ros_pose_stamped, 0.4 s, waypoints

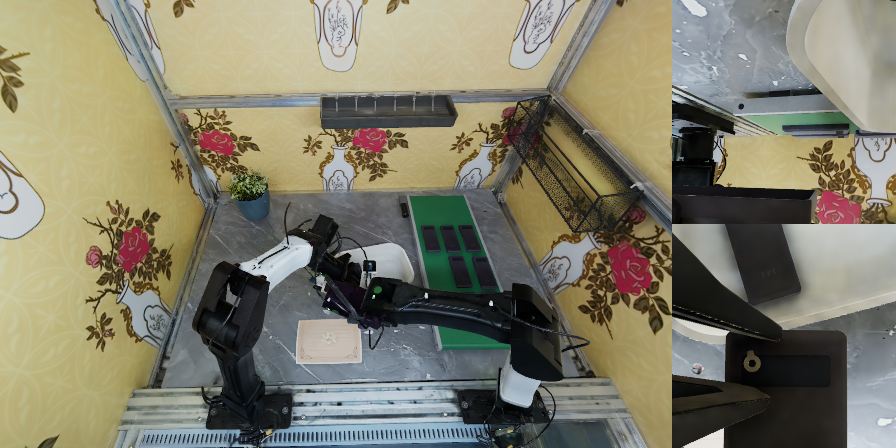R 216 9 128, 49 -5 -87, -7 -100 2, 47. L 266 24 137, -22 -74 -64, 96 -27 -1, 19. Camera -119 85 871, 64 0 -77, -2 -100 -2
right_pose: {position: {x: 0.2157, y: 0.0093, z: 0.1276}, orientation: {x: 0.967, y: -0.033, z: 0.252, w: 0.018}}
right_gripper: {position: 0.0469}
left_pose: {position: {x: 0.2657, y: 0.0240, z: 0.1372}, orientation: {x: 0.721, y: 0.548, z: -0.341, w: 0.251}}
left_gripper: {position: 0.0191}

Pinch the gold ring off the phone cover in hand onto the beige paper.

right_pose: {position: {x: 0.2156, y: 0.0104, z: 0.1289}, orientation: {x: 0.967, y: -0.032, z: 0.252, w: 0.013}}
right_gripper: {position: 0.0031}
left_pose: {position: {x: 0.2651, y: 0.0235, z: 0.1363}, orientation: {x: 0.724, y: 0.548, z: -0.337, w: 0.250}}
left_gripper: {position: 0.0000}
